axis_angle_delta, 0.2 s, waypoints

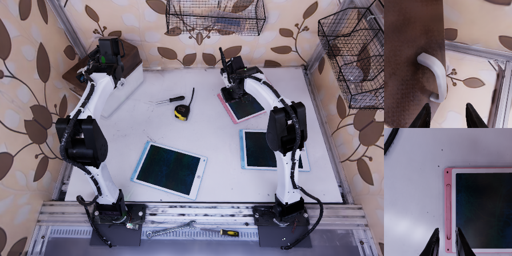R 486 -133 89, 33 15 -93, 39 -92 -1, 18. L 537 396 285, 68 61 -41, 24 34 91, 40. Camera -131 5 917, 49 3 -87, 2 -100 -2

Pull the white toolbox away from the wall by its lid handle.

right position: 0.0 0.1 0.0; rotation: 0.45 -0.85 -0.27 0.2; gripper: 1.7
left position: 0.4 0.2 -0.1; rotation: 0.04 -0.76 0.65 0.6; gripper: 4.1
